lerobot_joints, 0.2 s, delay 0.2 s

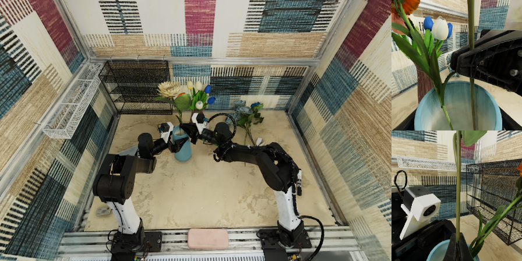R joints 37 121 76 57 -32 4, 419 117 251, 36 92 16, 93 -37 1, 4. L joints -7 104 42 63 48 -1, 422 126 189, 57 -82 0, -82 -57 1, 77. Camera -115 65 884, 62 -1 -78, -2 -100 0
{"right_j1.pos": 37.3, "right_j2.pos": 121.0, "right_j3.pos": 75.9, "right_j4.pos": 56.6, "right_j5.pos": -31.6, "right_j6.pos": 4.0, "right_grip.pos": 4, "left_j1.pos": -7.1, "left_j2.pos": 103.9, "left_j3.pos": 42.2, "left_j4.pos": 62.8, "left_j5.pos": 48.5, "left_j6.pos": -0.6, "left_grip.pos": 83}

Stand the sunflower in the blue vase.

{"right_j1.pos": 37.3, "right_j2.pos": 121.3, "right_j3.pos": 76.2, "right_j4.pos": 56.7, "right_j5.pos": -32.0, "right_j6.pos": 4.1, "right_grip.pos": 26, "left_j1.pos": -7.1, "left_j2.pos": 103.9, "left_j3.pos": 42.2, "left_j4.pos": 62.8, "left_j5.pos": 48.5, "left_j6.pos": -0.6, "left_grip.pos": 38}
